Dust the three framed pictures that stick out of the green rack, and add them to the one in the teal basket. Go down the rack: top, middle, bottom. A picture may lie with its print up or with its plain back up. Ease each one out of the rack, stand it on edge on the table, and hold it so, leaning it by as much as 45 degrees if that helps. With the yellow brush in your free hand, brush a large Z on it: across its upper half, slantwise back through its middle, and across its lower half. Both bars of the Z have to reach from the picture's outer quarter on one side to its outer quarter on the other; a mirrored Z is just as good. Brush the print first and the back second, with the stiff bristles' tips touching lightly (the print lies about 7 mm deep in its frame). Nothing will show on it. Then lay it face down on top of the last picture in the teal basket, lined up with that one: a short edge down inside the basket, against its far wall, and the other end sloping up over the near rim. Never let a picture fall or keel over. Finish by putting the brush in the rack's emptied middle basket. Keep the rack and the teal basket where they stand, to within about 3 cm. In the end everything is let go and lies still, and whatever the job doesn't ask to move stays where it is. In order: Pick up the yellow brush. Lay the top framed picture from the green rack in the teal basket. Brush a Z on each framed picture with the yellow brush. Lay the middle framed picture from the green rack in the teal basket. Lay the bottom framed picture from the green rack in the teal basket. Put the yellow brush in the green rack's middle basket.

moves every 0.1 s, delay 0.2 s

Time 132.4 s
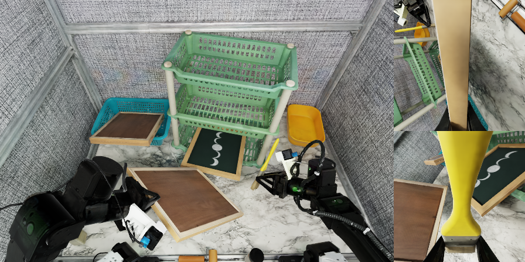C550 R555675344423538552563559550037 L472637308558569543450572452014

R535487498500510496490 L490482522507490501490
R527489498500508497490 L492486518507493501490
R525490496499507497490 L490488518507493503490
R527490495499508497490 L487490518507492504490
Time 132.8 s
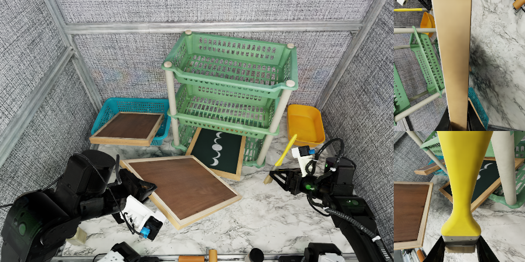C550 R566670345433540563572555542037 L470632313555566551456575451014

R534485496500511496490 L484486520509491504490
R524488496500507497490 L487489517508492504490
R523489494500506498490 L485490517508492505490
R525490494499508498490 L483488518508491505490
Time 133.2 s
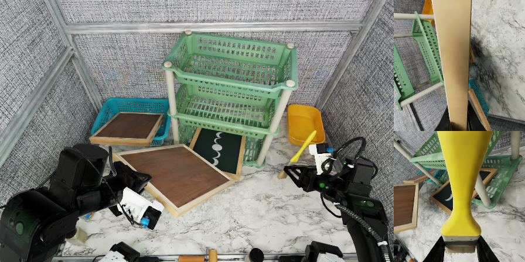C550 R577664346444541572580550533037 L466629317548564560458577451014

R530487494499510498490 L480487520509490505490
R531484494500510497490 L475486522510488506490
R531484493500510497490 L472485522510487508490
R520492494499506499490 L480486518509491506490
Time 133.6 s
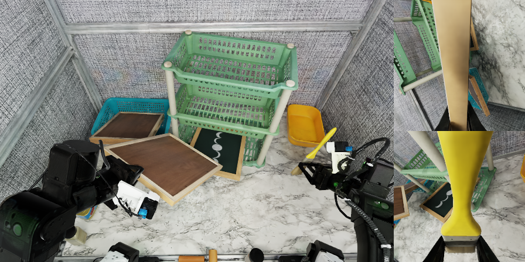C550 R590657345459541581587545522037 L459625322537562569461578451014

R506499495 L478485518510490507490
R496504496498497502490 L473485520510488508490
R494504497498497503490 L465481525512485509490
R494503498498497503490 L461478529514483510490
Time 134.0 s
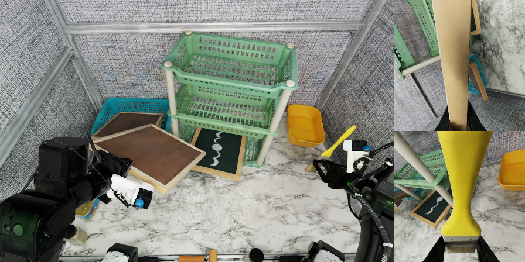C550 R595655344464542583589542517037 L453623325527561575462578451014

R495502499498497503490 L462477532515484510490
R496502499499498502490 L463476534515486509490
R498500500 L473481528513490507490
L473483533512491506490
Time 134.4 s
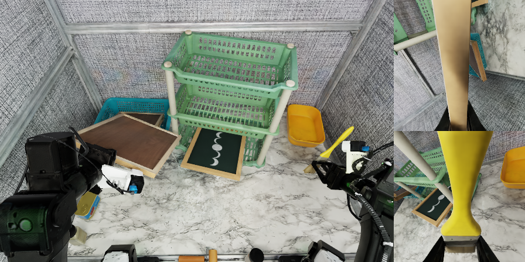C550 R594656344462543582588545518037 L442619332508555583465580451014

L474484537512492505490
L474485536512492505490
L474488542512492503490
L477491545512494502490
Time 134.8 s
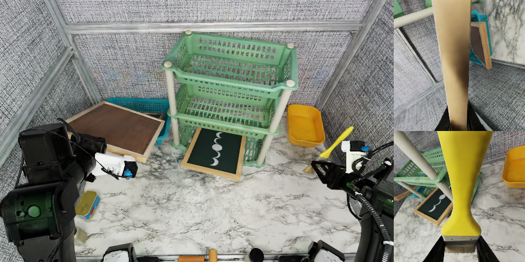C550 R594656344461542582588545518037 L434617340498550587467582452014

L478492545512494501490
L480495546512495499490
L483498547512496498490
L485500545511496497490
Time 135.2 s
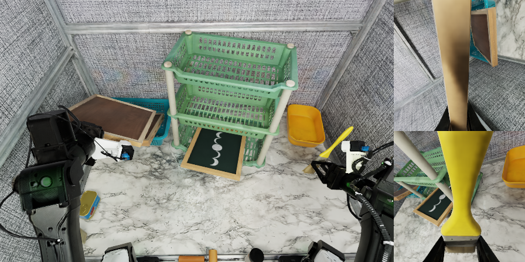C550 R594656344461542582588545518037 L428621354494548588470583453014

L487504544510497496490
L489506544510498495490
L491506542510498495490
L491509541509499495490
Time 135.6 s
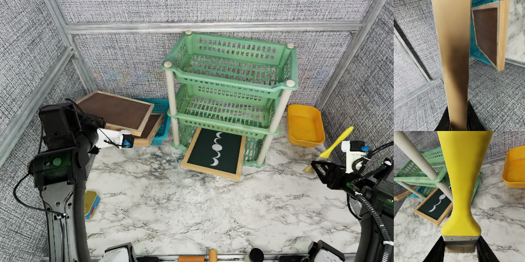C550 R594656344461542582588545518037 L426627364494547588475584453014

L492511540509499494490
L493512538509499494490
L493516536509500494490
L492518535509500494490
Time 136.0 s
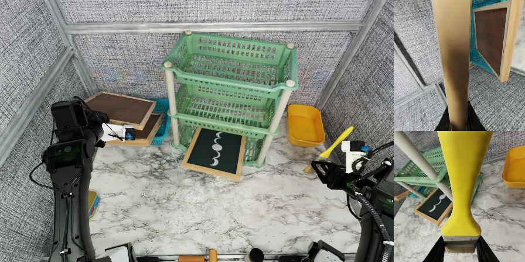C550 R594656344461542582587545518037 L424636375497548588481586452014

L493517532509500495490
L492519528508499495490
L491521524507499495490
L491518520507500495490
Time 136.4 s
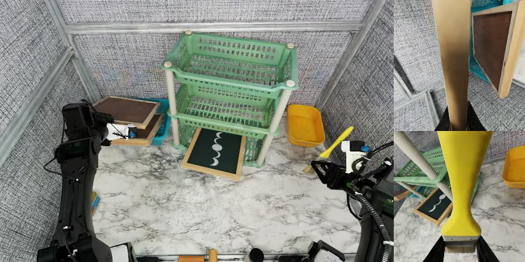C550 R594656344461542582587545518037 L423647383500549587487586451014

L491518516506500496490
L492515512506500496490
L494512509506500497490
L495508508506500497490
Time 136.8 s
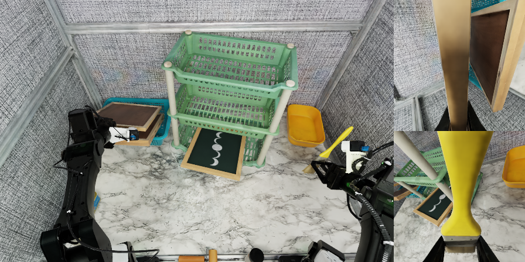C550 R594656344461542582587545518037 L421658387502551586491586450014

L495505507505500498490
L495504506505500498490
L495503504505500499490
L496504503505500499490
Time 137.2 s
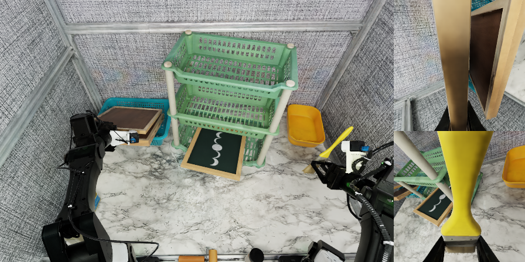C550 R594656344461542582587545518037 L420662388503551586494586449014

L496504503504501499490
L496504503504501498490
L496503503504501499490
L497501503504500499490
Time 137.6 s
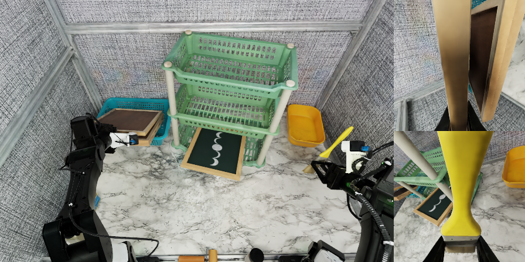C550 R594656344461542582588545518037 L419665387504551586495586449014

L498500503504500499490
L498497503505500500490
L498497503505500500490
L498497503504500500490
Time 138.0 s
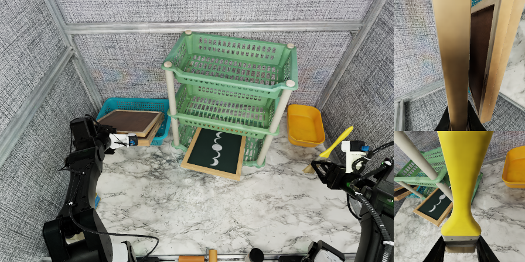C550 R594656344461542582588545518037 L419666387504551586496586449014

L499496503504500500490
L499496503504500500490
L499496502503500500490
L499497501
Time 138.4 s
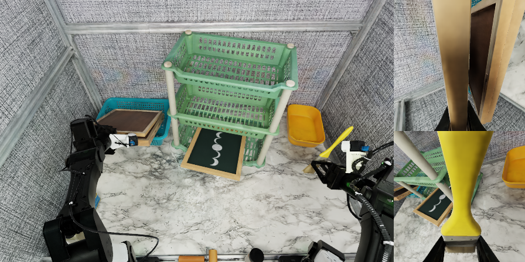C550 R594656344461542582588545518037 L419666388504550587496587451014

L499497500
hold
hold
hold
